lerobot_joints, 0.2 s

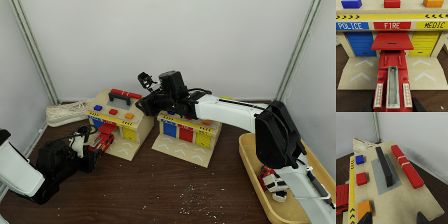R joints 45 139 123 -7 -5 -1, 484 99 188, 59 69 -41, 76 -65 0, 48. L joints -18 96 15 60 4 2, 352 275 70, 87 -35 -36, -37 -93 -1, 41. Camera -177 16 669, 78 -1 -63, -1 -100 0
{"right_j1.pos": 44.8, "right_j2.pos": 139.4, "right_j3.pos": 122.9, "right_j4.pos": -7.3, "right_j5.pos": -4.6, "right_j6.pos": -1.3, "right_grip.pos": 54, "left_j1.pos": -17.6, "left_j2.pos": 96.2, "left_j3.pos": 15.2, "left_j4.pos": 60.2, "left_j5.pos": 4.1, "left_j6.pos": 1.9, "left_grip.pos": 46}

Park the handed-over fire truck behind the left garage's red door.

{"right_j1.pos": 45.3, "right_j2.pos": 141.0, "right_j3.pos": 122.3, "right_j4.pos": -4.9, "right_j5.pos": -3.2, "right_j6.pos": -0.6, "right_grip.pos": 3, "left_j1.pos": -18.1, "left_j2.pos": 103.6, "left_j3.pos": 23.2, "left_j4.pos": 58.2, "left_j5.pos": 3.8, "left_j6.pos": 1.3, "left_grip.pos": 0}
